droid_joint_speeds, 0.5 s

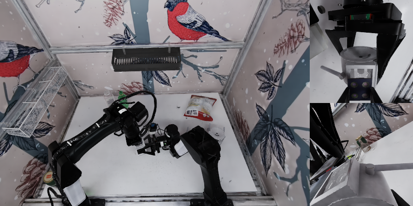R joints 31 121 45 74 -74 33, 257 34 125, -26 97 0, 78 20 -59, 78. L joints -42 105 103 -81 5 30, 255 50 193, 3 -13 -99, -96 -29 1, 28. Camera -97 -62 895, 65 2 -76, 0 -100 -3

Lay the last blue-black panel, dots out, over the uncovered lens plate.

[0.00, 0.00, 0.00, 0.00, 0.00, 0.00, 0.31, -0.01, -0.01, -0.05, 0.04, 0.00, -0.01, 0.76]
